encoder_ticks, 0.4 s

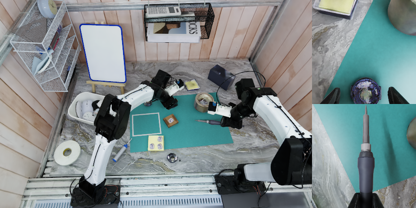R joints -2 76 58 -66 -16 -69, 236 -266 122, 11 28 -95, 93 -38 0, 15. L joints -35 133 104 -28 16 24, 435 -65 40, 25 -52 -82, -90 -43 -1, 63. Camera -141 43 871, 56 -2 -83, -7 -100 -2
2026,2918,2710,1299,1869,1261,15,1650,3567,3231,1726,2225,2322,63

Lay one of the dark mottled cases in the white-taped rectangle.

2026,2918,2710,1299,1869,1261,0,1648,3581,3203,1753,2221,2321,64
